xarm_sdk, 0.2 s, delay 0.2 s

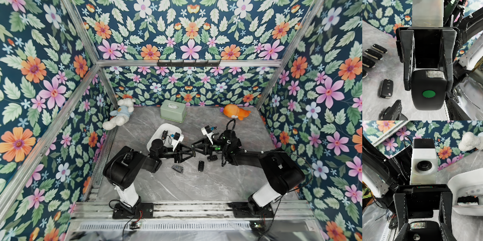R 263 -6 199, -1 100 -5, 85 -1 -52, 32. L 246 9 168, 2 -100 -1, -85 -2 52, 55. Camera -122 67 896, 63 -1 -78, -1 -100 0
right.set_servo_cartesian([262.7, -6.4, 198.7, -94.9, -58.2, 5.0])
right.set_gripper_position(295)
left.set_servo_cartesian([246.2, 9.4, 167.5, 91.0, -58.7, 0.1])
left.set_gripper_position(502)

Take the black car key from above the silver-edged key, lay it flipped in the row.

right.set_servo_cartesian([295.2, -50.3, 151.9, -112.6, -38.9, 0.1])
right.set_gripper_position(140)
left.set_servo_cartesian([230.5, 68.3, 113.1, 140.1, -62.3, -35.9])
left.set_gripper_position(423)
